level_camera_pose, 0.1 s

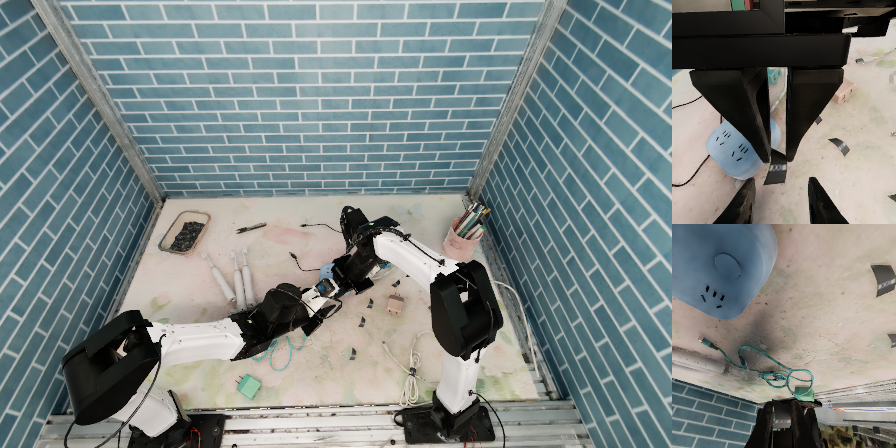R 4 770 420, -46 87 -15, 58 17 -80, 13. L -23 773 396, 65 49 58, 57 19 -80, 38. Camera 881, 0 76 65, 100 0 0
R501692355454587485558517420013 L494693349565549558557519420038

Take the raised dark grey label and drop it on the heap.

R501692355454587485558517420000 L496693351566547559558519420038
